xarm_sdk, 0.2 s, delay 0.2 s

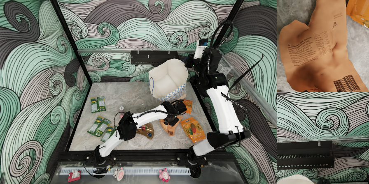R 439 -246 533, 99 2 -10, 2 -100 -5, 3. L 224 -175 129, 21 -25 -95, -75 -66 1, 30. Camera -153 60 887, 65 0 -76, 0 -100 0
right.set_servo_cartesian([439.5, -246.4, 533.3, -151.8, -83.5, -27.0])
right.set_gripper_position(31)
left.set_servo_cartesian([223.9, -175.3, 129.2, 179.5, -19.0, -48.3])
left.set_gripper_position(262)

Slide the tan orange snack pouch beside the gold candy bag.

right.set_servo_cartesian([438.4, -246.7, 534.7, -150.8, -83.6, -28.1])
right.set_gripper_position(0)
left.set_servo_cartesian([222.9, -174.4, 131.1, 179.5, -19.1, -48.6])
left.set_gripper_position(270)
